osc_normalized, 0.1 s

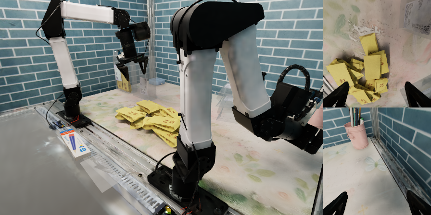R 347 -468 96, 89 -26 -37, -31 -95 -10, 92. L 262 178 177, 19 -7 -98, 97 -11 20, 89. Camera -292 -502 377, 67 63 -39, 68 -73 0

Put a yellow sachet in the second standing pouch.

[0.000, 0.000, 0.000, 0.000, 0.000, 0.000, -1.00, -0.013, -0.060, -0.065, -0.061, 0.019, -0.022, -0.93]
